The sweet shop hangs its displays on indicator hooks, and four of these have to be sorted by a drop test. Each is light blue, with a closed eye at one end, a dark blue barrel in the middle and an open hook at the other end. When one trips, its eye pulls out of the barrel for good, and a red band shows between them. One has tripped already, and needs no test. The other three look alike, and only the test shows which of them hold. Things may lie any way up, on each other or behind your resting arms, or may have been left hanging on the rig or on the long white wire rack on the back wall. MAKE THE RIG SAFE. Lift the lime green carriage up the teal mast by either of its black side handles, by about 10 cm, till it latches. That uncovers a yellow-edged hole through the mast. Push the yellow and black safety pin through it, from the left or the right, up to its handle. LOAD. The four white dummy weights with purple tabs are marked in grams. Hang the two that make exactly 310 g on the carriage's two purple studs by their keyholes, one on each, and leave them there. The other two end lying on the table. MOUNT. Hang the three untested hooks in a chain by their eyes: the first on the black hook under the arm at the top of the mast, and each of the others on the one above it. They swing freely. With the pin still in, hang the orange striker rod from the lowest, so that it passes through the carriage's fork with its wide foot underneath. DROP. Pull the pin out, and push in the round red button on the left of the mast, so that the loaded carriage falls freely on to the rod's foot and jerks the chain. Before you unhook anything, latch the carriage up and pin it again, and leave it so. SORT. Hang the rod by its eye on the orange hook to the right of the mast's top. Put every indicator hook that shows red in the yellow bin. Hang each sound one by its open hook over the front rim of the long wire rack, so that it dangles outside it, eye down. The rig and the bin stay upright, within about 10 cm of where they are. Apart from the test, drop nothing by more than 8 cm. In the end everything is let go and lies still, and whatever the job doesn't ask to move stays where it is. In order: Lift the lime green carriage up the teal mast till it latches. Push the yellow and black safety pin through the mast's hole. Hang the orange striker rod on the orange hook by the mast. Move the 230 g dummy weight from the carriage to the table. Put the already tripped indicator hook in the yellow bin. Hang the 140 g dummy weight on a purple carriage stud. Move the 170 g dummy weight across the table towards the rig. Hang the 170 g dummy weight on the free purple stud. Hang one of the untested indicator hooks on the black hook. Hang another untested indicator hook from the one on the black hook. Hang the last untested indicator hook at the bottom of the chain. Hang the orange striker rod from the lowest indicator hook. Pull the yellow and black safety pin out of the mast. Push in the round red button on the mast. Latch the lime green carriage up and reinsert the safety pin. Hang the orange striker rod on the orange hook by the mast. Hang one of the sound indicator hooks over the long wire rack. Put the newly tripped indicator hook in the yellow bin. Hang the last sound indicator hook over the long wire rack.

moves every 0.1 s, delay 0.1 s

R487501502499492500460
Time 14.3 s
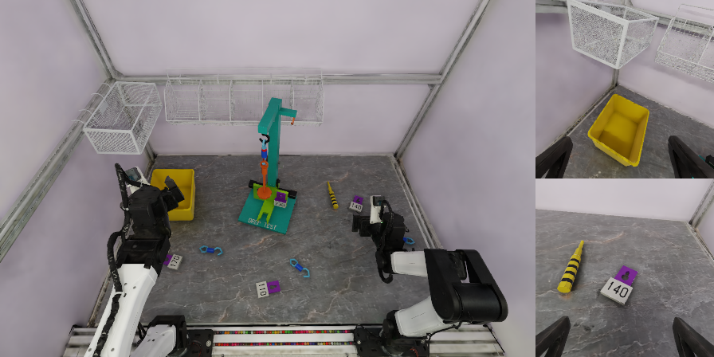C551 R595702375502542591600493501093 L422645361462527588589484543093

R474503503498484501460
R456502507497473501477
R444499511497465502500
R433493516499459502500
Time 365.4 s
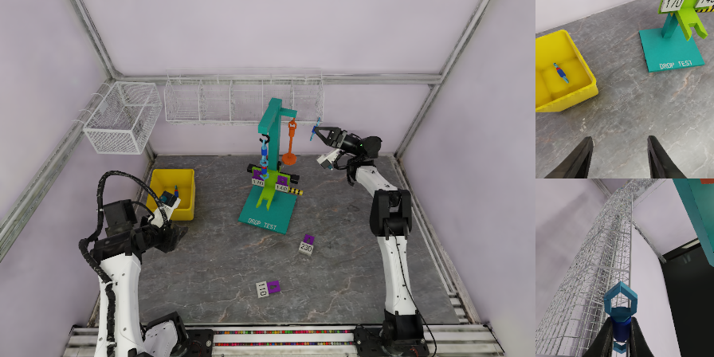C551 R545650429408475530493433426015 L437671344531571564589501455053

hold
hold
hold
hold
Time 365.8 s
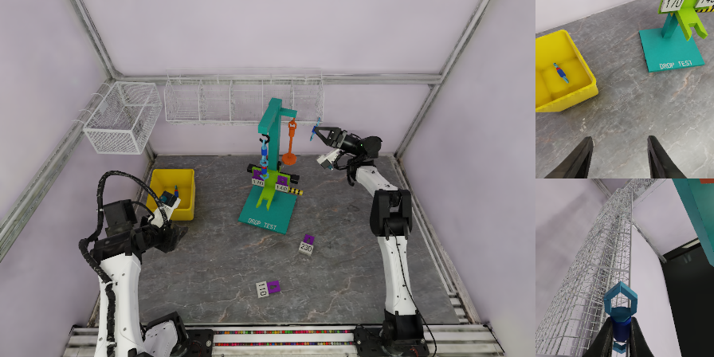C551 R545650429408475531493433426015 L437671344531571564589501455053

R499501500499499499516 L506491511507496497489
R499501500500500499516 L512481522513491495489
R506500493502499500513 L530468531523489490494
R515494485507500501500 L541459536530486487500
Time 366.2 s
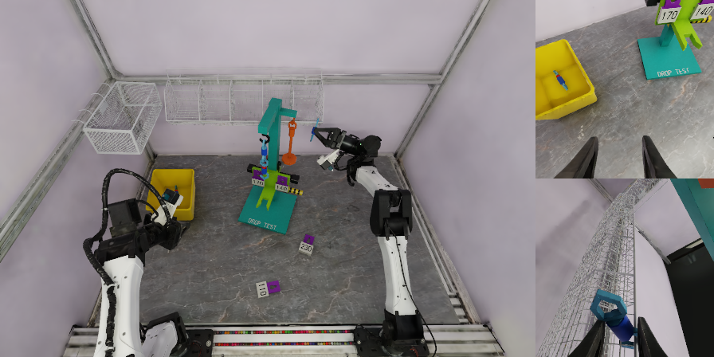C551 R544653429407479530494428431030 L443667347533564570590502456042

R523488481506501504500 L551451537534485484500
R530481479504503506500 L553444538537483481500
R530470478497506512500 L554443538536482480500
R527464477490508517500 L553443536536481480500
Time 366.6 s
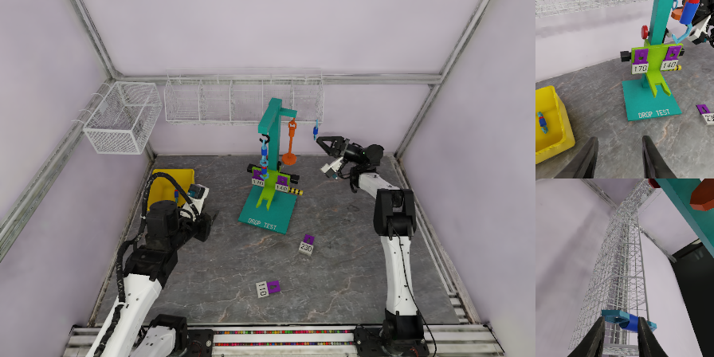C551 R551660425408480533495421438030 L468658354541537584590502456042

R523465475483511521500 L550448536532482482500
R523467476479513523500 L547454535529484484500
R525473476475516523500 L537464532523486487500
R528477479473517523500 L531463528521488489500
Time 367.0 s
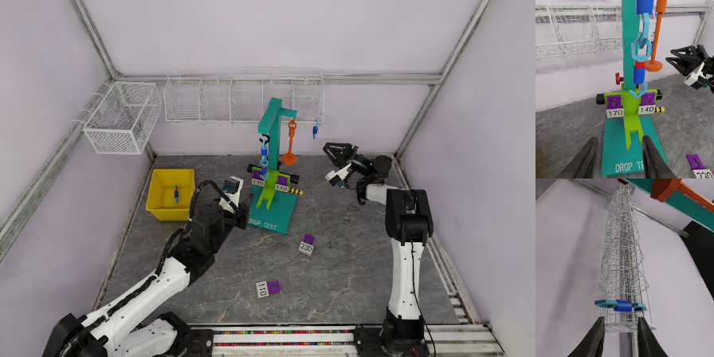C551 R555660416415478547505406466030 L491654363539516591592503460042

R528481478472519522500 L521464523517491491500
R528486479470519521500 L515471518513493493500
R526492477468520520500 L504479510509494495500
R525496476467520519500 L498484506507495497500
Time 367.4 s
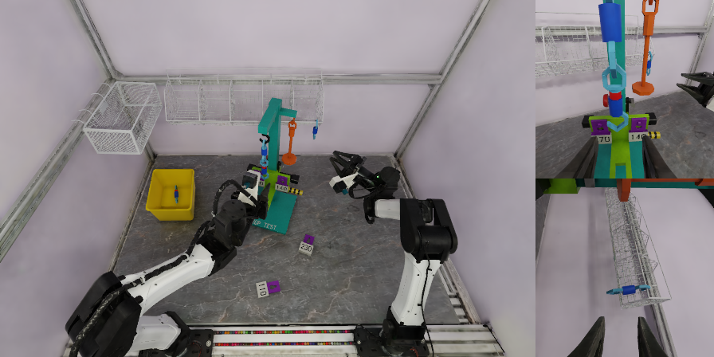C551 R560660405426485566519402500030 L499650369536505593593502464042

R525500474466521518500 L495486503505496498500
R524504472464521518500 L495488503504496498500
R524508470463522517500 L495489503504497499500
R524512467463522517500 L495490503504497499500
